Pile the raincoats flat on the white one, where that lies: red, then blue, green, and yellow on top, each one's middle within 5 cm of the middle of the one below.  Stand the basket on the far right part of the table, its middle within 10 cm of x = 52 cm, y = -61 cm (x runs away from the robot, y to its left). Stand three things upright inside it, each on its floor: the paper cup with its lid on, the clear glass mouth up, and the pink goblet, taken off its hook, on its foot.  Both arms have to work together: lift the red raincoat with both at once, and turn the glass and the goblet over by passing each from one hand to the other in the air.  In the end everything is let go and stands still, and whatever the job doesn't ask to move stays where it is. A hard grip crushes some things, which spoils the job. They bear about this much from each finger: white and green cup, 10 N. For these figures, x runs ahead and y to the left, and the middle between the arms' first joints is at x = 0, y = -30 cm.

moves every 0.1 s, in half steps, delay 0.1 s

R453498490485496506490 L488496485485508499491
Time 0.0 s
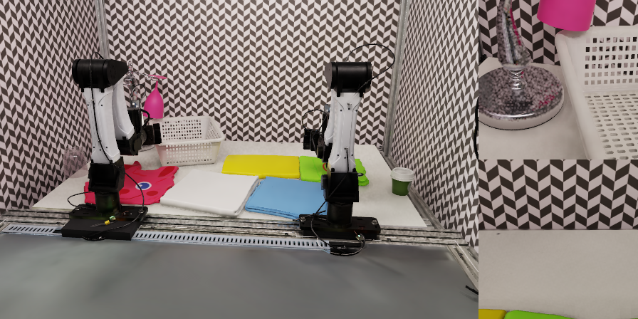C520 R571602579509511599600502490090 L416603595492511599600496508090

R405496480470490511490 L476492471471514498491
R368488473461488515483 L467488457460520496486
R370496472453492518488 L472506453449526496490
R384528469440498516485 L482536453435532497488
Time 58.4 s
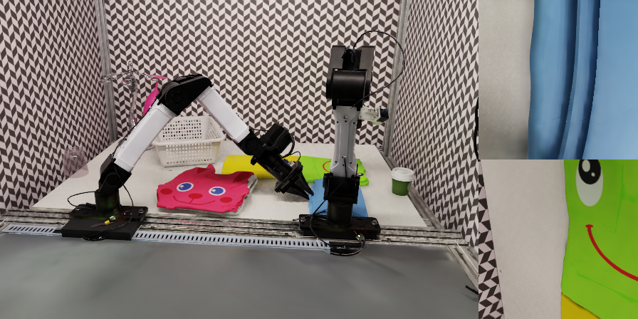C520 R587594573507573568491569428027 L554634526576562483562422490009

L517516494503502497492
L515514494503502497492
L508514493501502497492
L498496494
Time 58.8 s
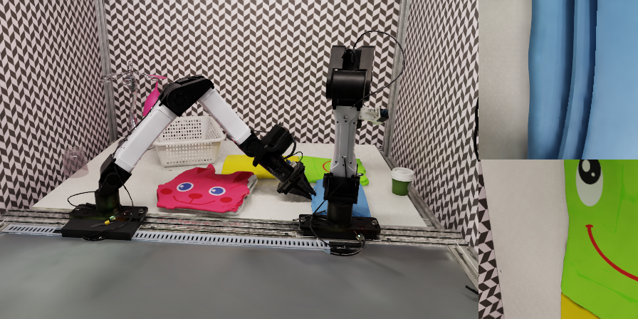C520 R587594573507573568491569428027 L557634526578560483559420489009

L492478495
L486462497
L484444497
L484446497
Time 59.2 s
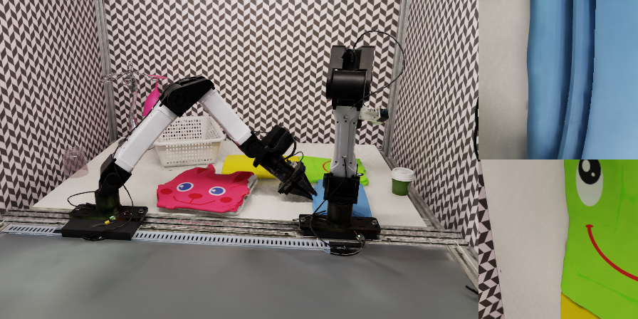C520 R587594573507573568491569428027 L557634526578561484560421489009

L487448499
L491456499
L493460498
L494460500
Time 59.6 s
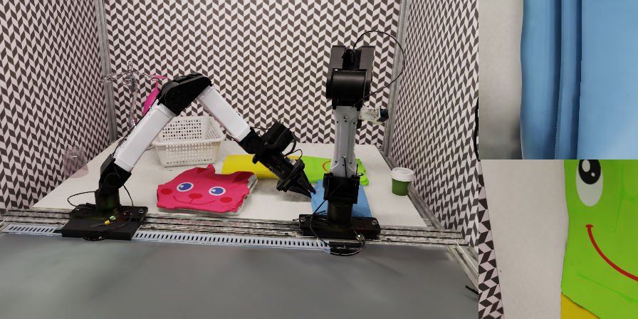C520 R587594573507573568491569428027 L556632526577562484561421489009

L494460500
L496464500
L498472501
L500486500
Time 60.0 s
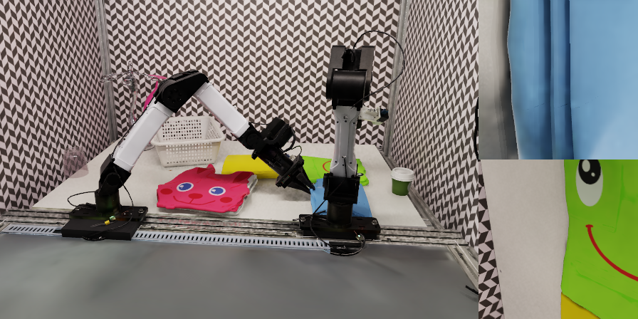C520 R587594573507573568491569428027 L555628526577562484561422489009

L500496500
hold
hold
L500500511499506498492
L498500522499512498492
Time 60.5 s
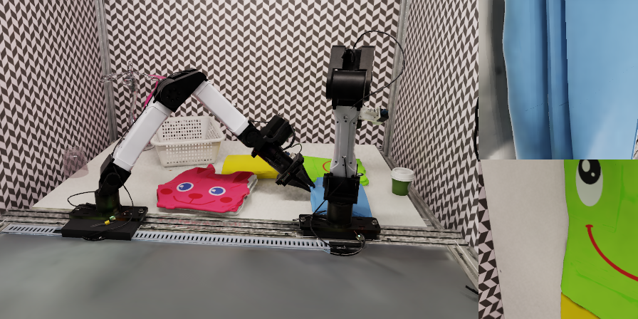C520 R587594573507573568491569428027 L555627525577562484561421488009

L501498530500518500492
L502500538500520500492
L503508531501514502492
L497530527500512506492
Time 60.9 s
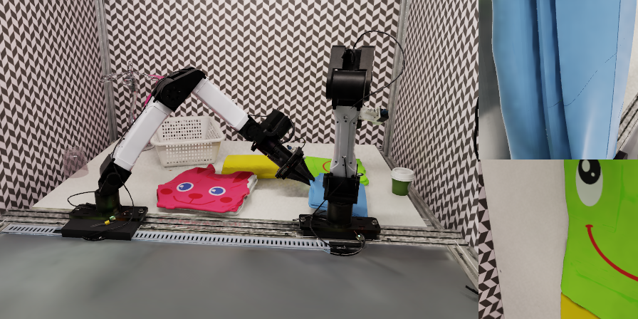C520 R587594573507573568491569428027 L555622529578559477556419483009

L491546523498512511492
L494546524497512510492
L494540519497508510492
L496536519497506508492
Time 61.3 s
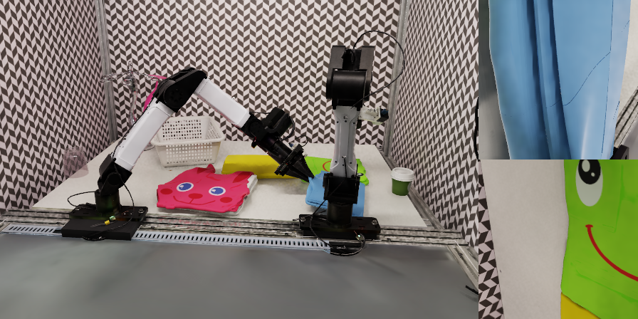C520 R587594573507573568491569428027 L555623532576559472555419479009

L497534520498506507492
L498536522498508507492
L497538525497508508492
L497538520497506510492
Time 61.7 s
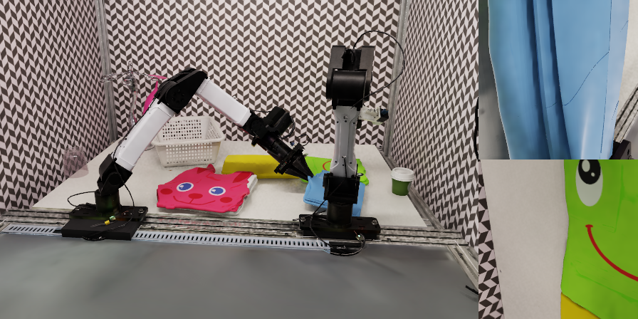C520 R587594573507573568491569428027 L555623534575559469554419476009

L497536514497502510492
L497536510498500507492
L497536508497498508492
L497536510497498508492
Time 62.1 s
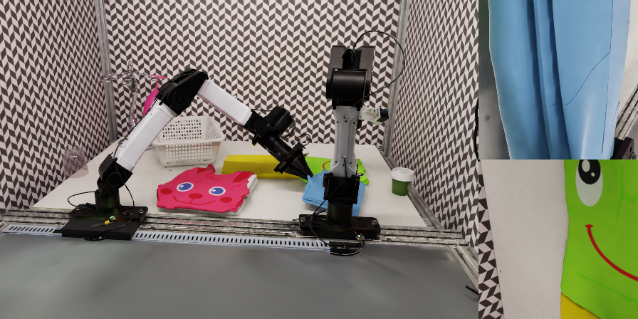C520 R587594573507573568491569428027 L555623535574559467554419475009

L497536510497498508492
L498532507498498507492
L500520506
L500506504
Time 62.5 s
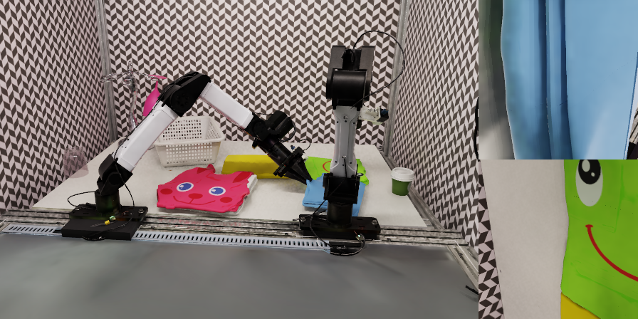C520 R587594573507573568491569428027 L554627535572561466556420477009

L500500504
L500502504
L500502504
L500502504
L500502504
L500502504
L500502504
L500502504
hold
L501512502
L501520502
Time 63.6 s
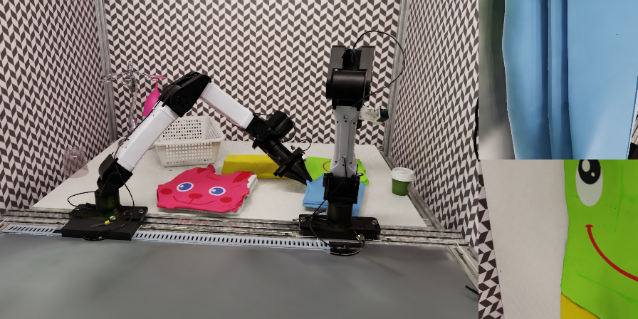C520 R587594573507573568491569428027 L554627536572561466556421477009

L501524502
L501520502500500500514
L499512503500500500512
L498508501500500500509
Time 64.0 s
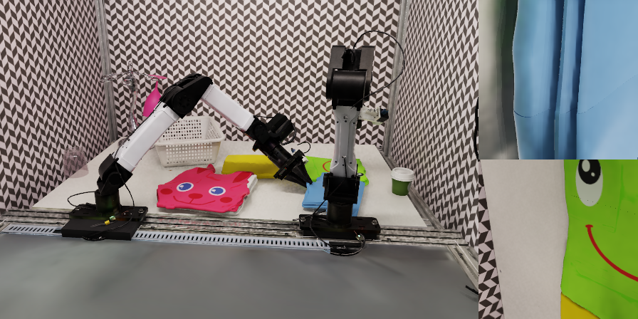C520 R587594573507573568491569428027 L554630537572562468557421477020

L500502496
L502502489
L503502486
L496500491497504493510
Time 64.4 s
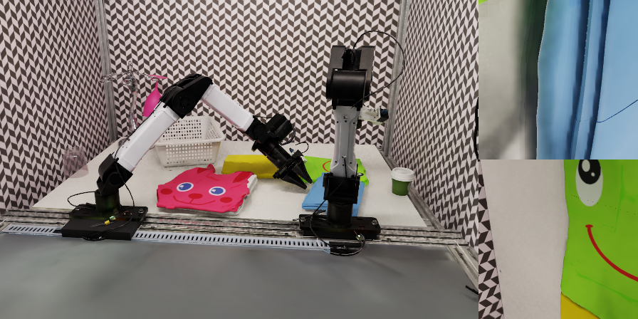C520 R587594573507573568491569428027 L554630538572562469558421477020

L492500495496502489510
L487502494494502489506
L486492497493502488511
L489478504492502484511
